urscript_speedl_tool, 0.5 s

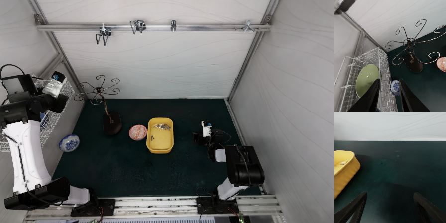R 210 817 528, -30 45 84, 95 13 27, 94. L -456 456 477, -12 53 84, 88 44 -16, 38. Camera 883, 1 76 65, 100 -1 0

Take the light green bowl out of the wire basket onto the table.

speedl(in_tool([0.000, 0.000, 0.000, 0.00, 0.00, 0.00]), a=5) # right
rq_move(0) # right
speedl(in_tool([-0.040, -0.074, 0.008, -0.05, -0.05, 0.10]), a=5) # left
rq_move(178) # left
